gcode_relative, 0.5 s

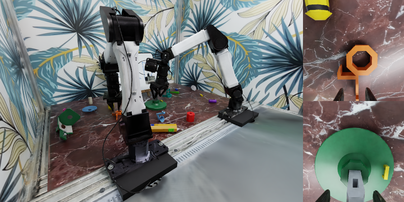R 322 -13 76, 24 4 -97, 21 -98 1, 52. L 344 245 49, 18 -7 -98, -43 -90 -2, 25. Camera -301 462 349, 77 -53 -36, -57 -82 0

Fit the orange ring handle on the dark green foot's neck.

T1 G91 G1 X-0.3 Y-0.3 Z-0.1 A0.0 B0.0 C0.0 S50.8
T2 G91 G1 X-2.5 Y0.4 Z-9.7 A-0.4 B0.6 C-0.2 S24.0
